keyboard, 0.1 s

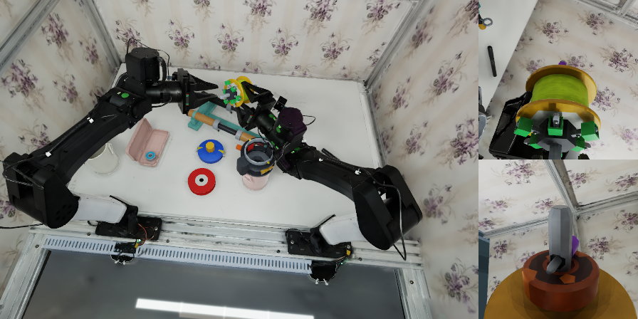R 18 536 519, -61 -14 78, -32 94 -9, 60. L -62 515 508, 92 26 30, 11 -90 42, 21. Camera 839, 2 87 50, 100 -2 0

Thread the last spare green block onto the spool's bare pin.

R> i5 q2 l5 x7 L> a6 r5 k5 e2 j2
